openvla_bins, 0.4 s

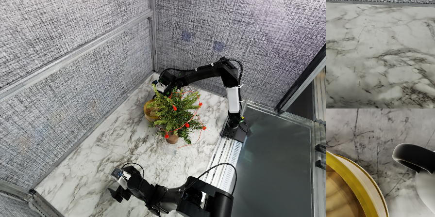R -14 -56 1074, -48 45 75, 46 -60 65, 8. L -207 323 730, -82 -6 57, 45 -68 58, 94. Camera 864, 0 -66 -75

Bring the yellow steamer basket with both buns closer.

118 62 104 131 128 134 0 128 128 128 128 128 128 255
